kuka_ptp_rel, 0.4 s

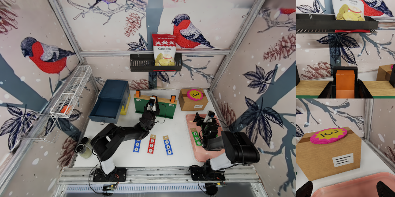R joints -4 89 11 70 8 6, 362 -353 127, 97 -20 -15, -22 -97 -9, 96. L joints -46 101 49 61 -33 5, 399 20 265, 97 -22 13, -22 -98 0, 34. Camera -116 61 899, 64 0 -77, -1 -100 -1

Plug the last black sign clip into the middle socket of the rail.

L: PTP_REL {A1 3.16, A2 8.63, A3 8.05, A4 7.33, A5 3.85, A6 2.17}
L: GRIP(23.1)
